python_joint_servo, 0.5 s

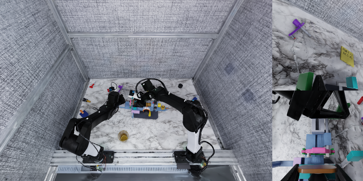R joints 37 114 93 -36 -32 -39, 341 66 150, 7 70 -72, 100 -8 1, 55. L joints -20 84 43 10 -3 -38, 399 169 143, 82 -23 -52, 7 -86 50, 0. Camera -132 55 878, 63 0 -78, 0 -100 0
right.servo_j([0.646, 1.990, 1.625, -0.622, -0.555, -0.676])
right.gripper.move(0.055)
left.servo_j([-0.344, 1.473, 0.747, 0.172, -0.061, -0.667])
left.gripper.move(0.000)

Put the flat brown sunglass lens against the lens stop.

right.servo_j([0.637, 1.985, 1.579, -0.581, -0.554, -0.674])
right.gripper.move(0.042)
